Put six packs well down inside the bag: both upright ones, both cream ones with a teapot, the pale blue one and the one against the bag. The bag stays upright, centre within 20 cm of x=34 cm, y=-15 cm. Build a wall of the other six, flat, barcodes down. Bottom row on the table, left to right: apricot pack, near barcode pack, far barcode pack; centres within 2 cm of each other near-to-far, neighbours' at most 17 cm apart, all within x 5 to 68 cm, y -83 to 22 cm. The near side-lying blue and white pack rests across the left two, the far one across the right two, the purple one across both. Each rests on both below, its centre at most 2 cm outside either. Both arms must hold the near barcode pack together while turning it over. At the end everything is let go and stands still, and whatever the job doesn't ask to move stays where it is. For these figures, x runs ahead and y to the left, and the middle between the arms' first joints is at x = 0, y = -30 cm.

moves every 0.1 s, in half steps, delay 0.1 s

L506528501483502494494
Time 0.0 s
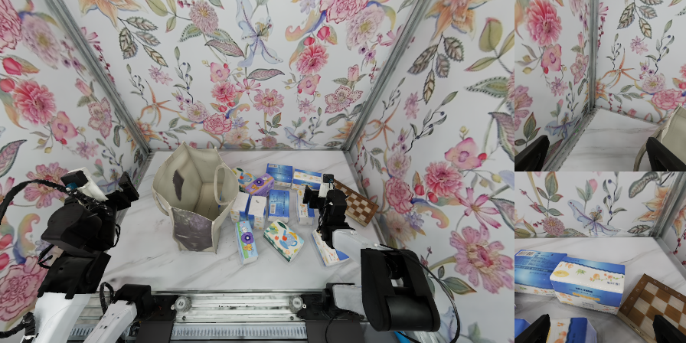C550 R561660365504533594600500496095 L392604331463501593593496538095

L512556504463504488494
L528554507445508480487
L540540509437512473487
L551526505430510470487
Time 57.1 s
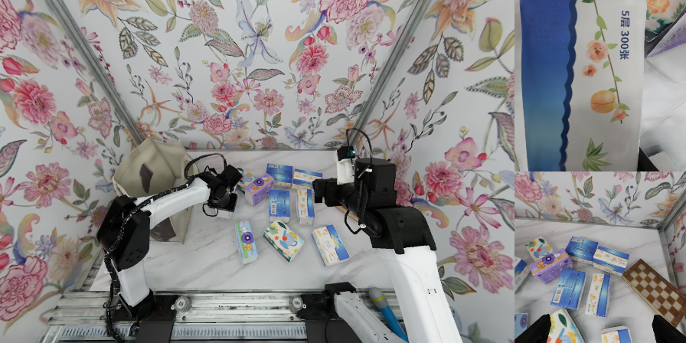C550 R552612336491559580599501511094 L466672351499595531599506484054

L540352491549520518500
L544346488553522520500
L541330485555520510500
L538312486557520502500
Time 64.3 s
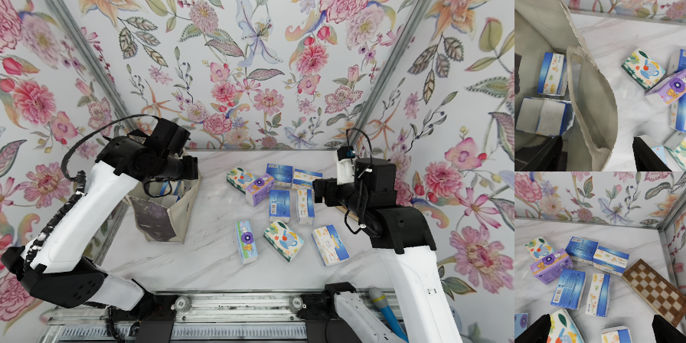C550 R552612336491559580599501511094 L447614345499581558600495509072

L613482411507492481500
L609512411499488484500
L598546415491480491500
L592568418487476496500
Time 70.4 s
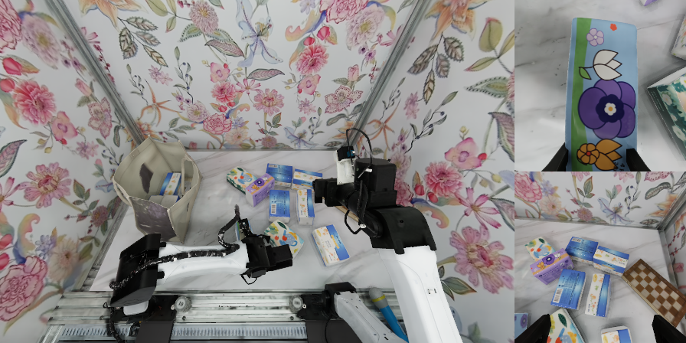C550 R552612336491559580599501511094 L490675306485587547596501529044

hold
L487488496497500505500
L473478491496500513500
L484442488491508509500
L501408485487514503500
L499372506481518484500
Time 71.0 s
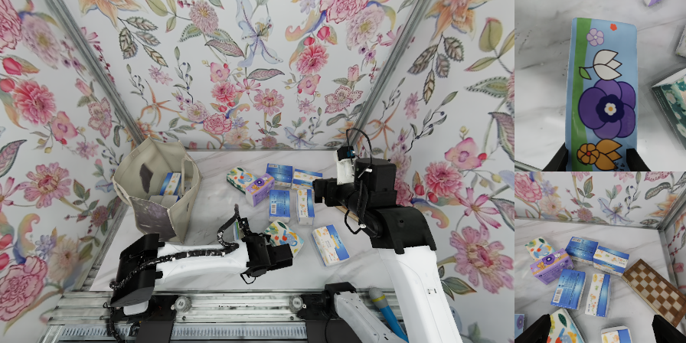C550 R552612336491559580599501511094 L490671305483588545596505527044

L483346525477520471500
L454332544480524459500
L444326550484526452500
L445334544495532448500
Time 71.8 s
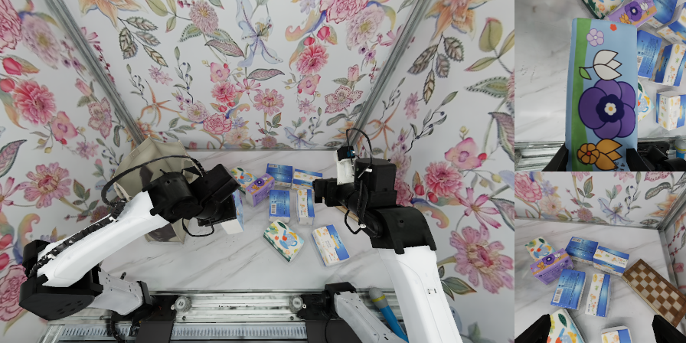C550 R552612336491559580599501511094 L473626321528589537593465514044

L442334549545516442500
L429340552554510451500
L420346552559504458500
L405368551558500473500
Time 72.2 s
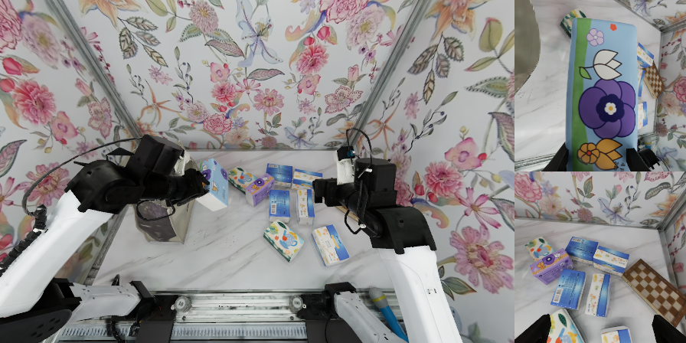C550 R552612336491559580599501511094 L457607329543574552583445509044

L395388553557496484500
L383426547547492501500
L379456540538492512500
L380498534525494521500
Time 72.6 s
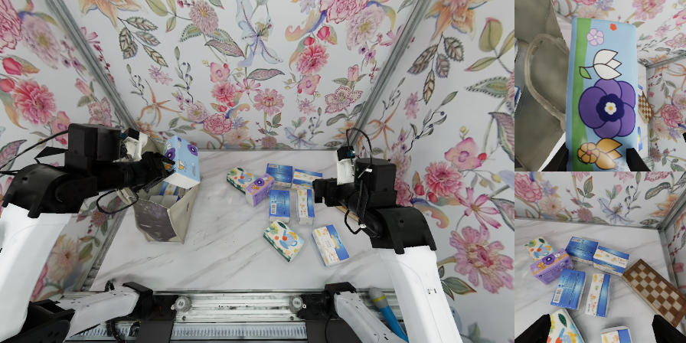C550 R552612336491559580599501511094 L434599337535564568581443511044

L382528535515496528500
L407558548504506529500
L429576563497512528500
L460582576495520524500
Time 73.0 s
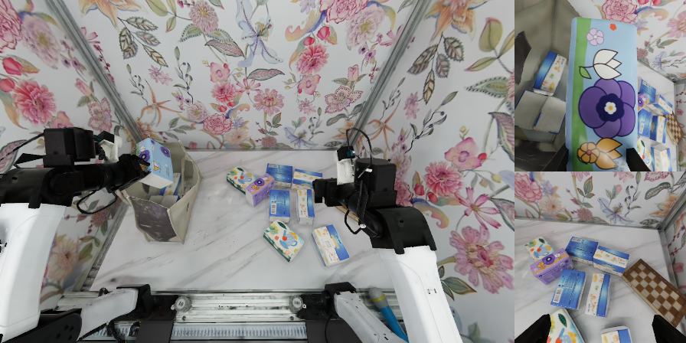C550 R552612336491559580599501511094 L414610342520572566587456521044

L477582582495522520500
L488564579503522517500
L491552576508520515500
L493546568511518514500
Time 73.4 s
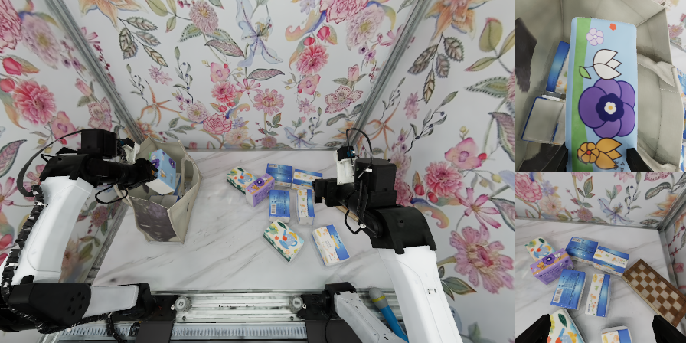C550 R552612336491559580599501511094 L411628351520582553592466518045

L494544566511516514500
L497546564509516513500
L500546563509516513500
L504548560509516513500
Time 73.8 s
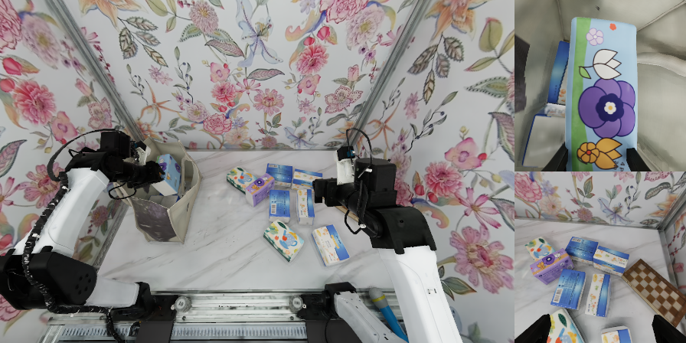C550 R552612336491559580599501511094 L409639358518586548595472515045

L508548555508518511500
L512550553508518511500
L510560547504518511500
L512578539497516510500
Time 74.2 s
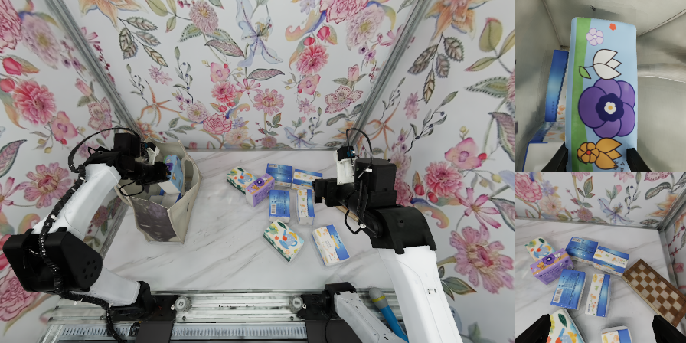C550 R552612336491559580599501511094 L411644365517585550597476507045

L512598526487516512500
L512618517482516513500
L513640513478516513500
L512656495470514510500
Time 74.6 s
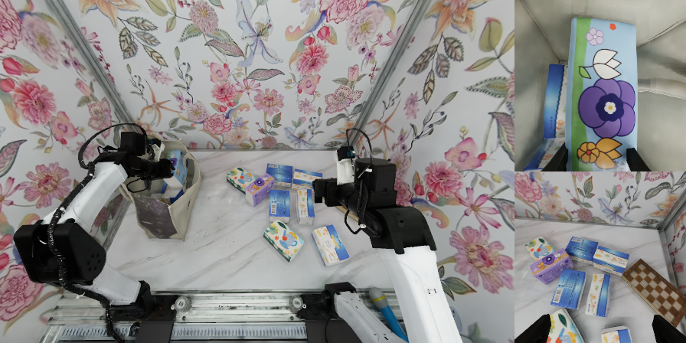C550 R552612336491559580599501511094 L412653370516587547598481502045

L508616493481510506500
L500554500498504504500
L501516512508502502500
L501506512509502500500
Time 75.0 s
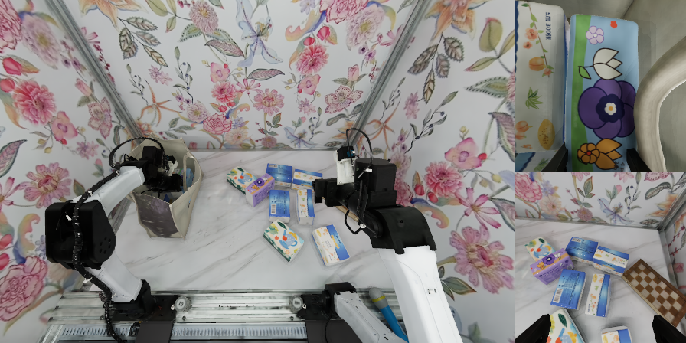C550 R552612336491559580599501511094 L413669367516592535598483500045

L499504511508502502500
L499502511506500501500
L500502509506500501500
L500500509506500501516
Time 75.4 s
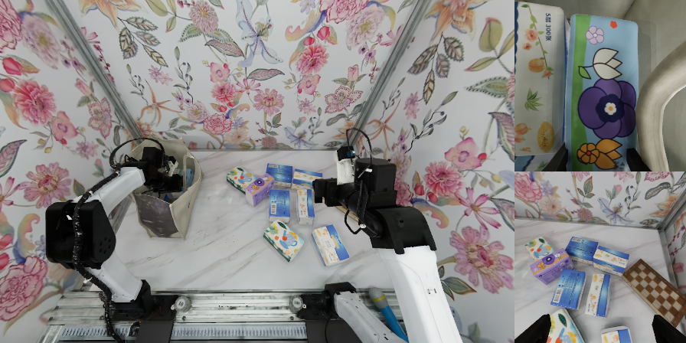C550 R552612336491559580599501511094 L413669367516592536599483500045

L500500509507500499516
L498500508506500501511
hold
hold
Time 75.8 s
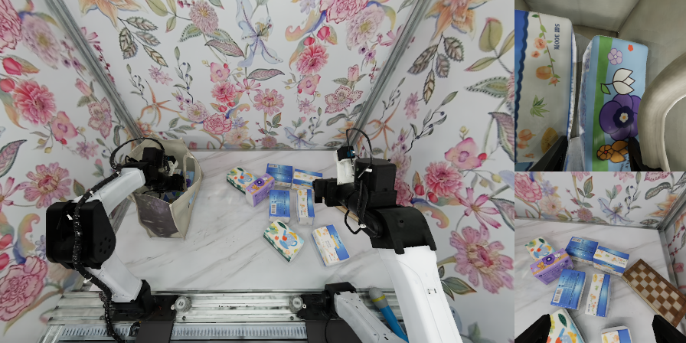C550 R552612336491559580599501511094 L413670369515591538599483500059

hold
hold
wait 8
L500492487496500500500
L501486476491502500500
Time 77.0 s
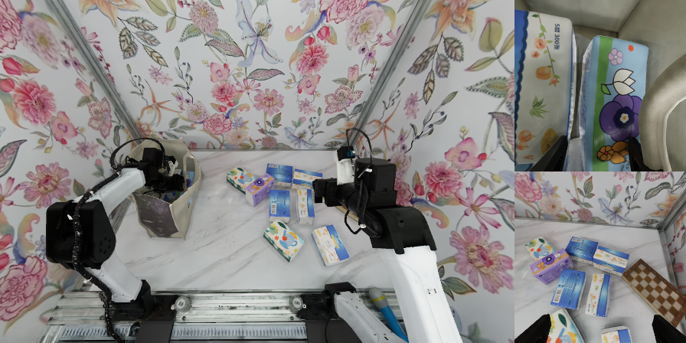C550 R552612336491559580599501511094 L413670369515591538599483500059

L500458473492502498500
L498430477
L513388488508506497500
L525360495518512495500
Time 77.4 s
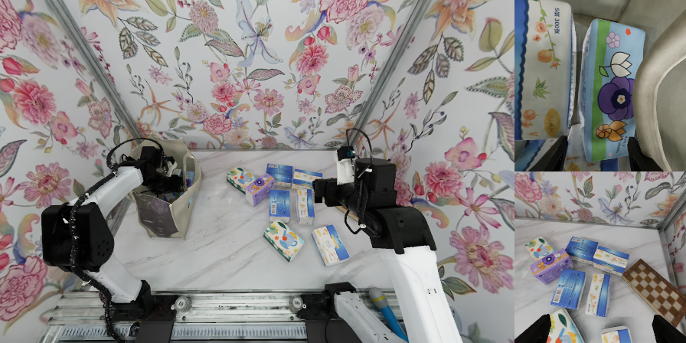C550 R552612336491559580599501511094 L413663365515592535599484499059

L546344489525522495500
L563338485528530494500
L583342477531542495500
L593348470535550497500
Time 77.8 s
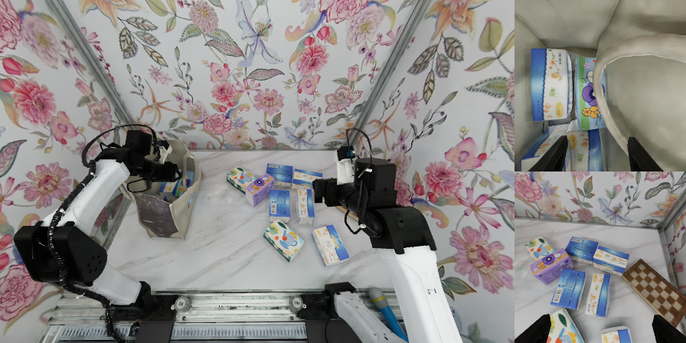C550 R552612336491559580599501511094 L420638364520586548598485485059

L601362468537560503500
L608374467537568507500
L618398469537576512500
L623422468533582514500
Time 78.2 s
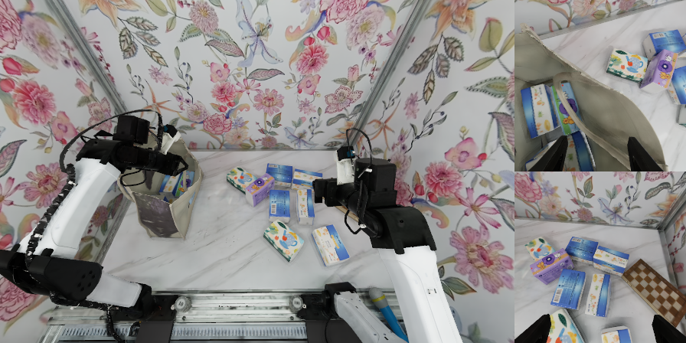C550 R552612336491559580599501511094 L436618359534577555588494453059

L625456464526586520535
L628478463522588522535
L631516465512588526518
L631548465502588528500
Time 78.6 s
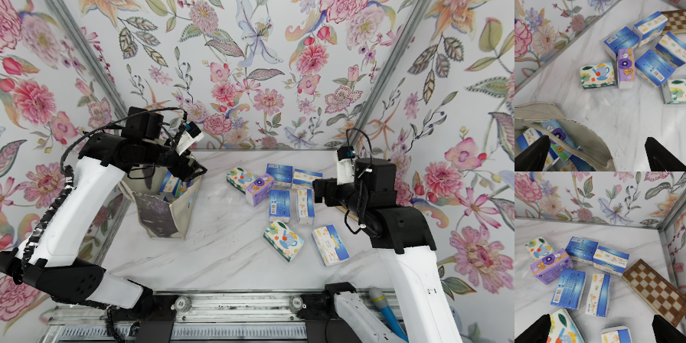C550 R552612336491559580599501511094 L455611352548574547560511421093

L627570460495584529500
L622580458493582528500
L618586452491580527500
L616590451490578524500
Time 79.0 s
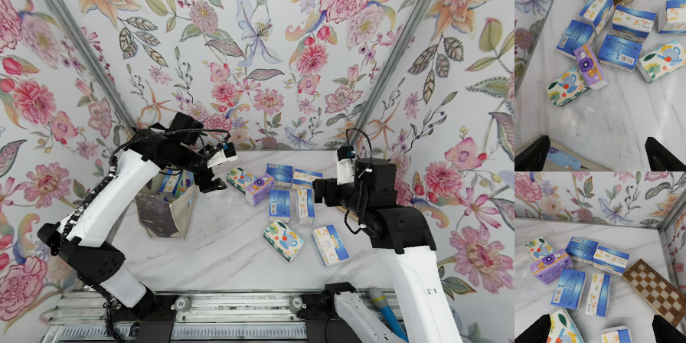C550 R552612336491559580599501511094 L475624346549584523520515403093

L614598450488574523500
L612606446488572521500
L610610445488570519500
L608612444488570516500
